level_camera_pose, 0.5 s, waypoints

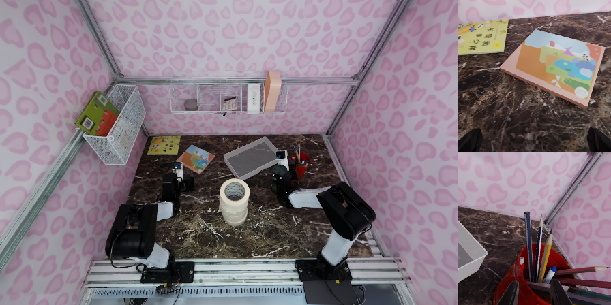R 290 737 535, 50 14 85, 79 -48 -39, 28. L -236 805 501, 0 46 89, 100 6 -3, 92. Camera 879, 0 78 63, 100 1 0
R573684384550514585579452461028 L441701375500546589600506497092

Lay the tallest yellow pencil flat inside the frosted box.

R575680385556508583577457452028
